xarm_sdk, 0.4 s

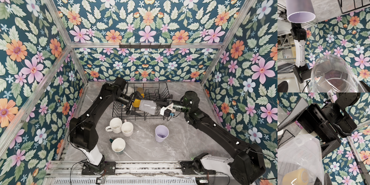R 281 -35 321, 27 96 -8, 48 -6 88, 4. L 272 45 280, -21 -89 -42, 93 -31 19, 95. Camera -122 65 899, 63 -1 -77, 0 -100 0
right.set_servo_cartesian([280.5, -35.3, 321.2, 95.5, -28.2, 161.5])
right.set_gripper_position(38)
left.set_servo_cartesian([271.9, 44.5, 279.7, 155.4, 62.8, 49.7])
left.set_gripper_position(843)

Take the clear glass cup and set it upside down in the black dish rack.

right.set_servo_cartesian([282.7, -36.4, 320.8, 95.4, -28.0, 160.6])
right.set_gripper_position(0)
left.set_servo_cartesian([273.1, 10.8, 278.9, 149.3, 61.2, 45.3])
left.set_gripper_position(841)
